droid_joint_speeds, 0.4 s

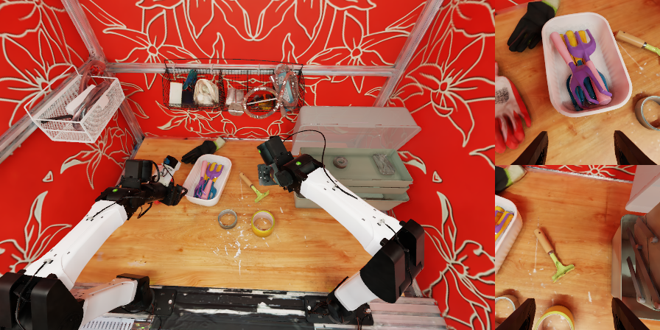R joints 38 91 85 -49 21 23, 358 -103 222, 64 5 -76, 12 -99 4, 69. L joints -4 67 50 -30 14 14, 323 235 163, 63 -29 -72, -42 -91 1, 60. Camera -98 -34 794, 65 3 -76, 4 -100 -1

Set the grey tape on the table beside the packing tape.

[-0.37, -0.25, -0.17, 0.11, -0.12, -0.23, 0.26, 0.00, 0.00, 0.00, 0.00, 0.00, 0.00, 0.36]
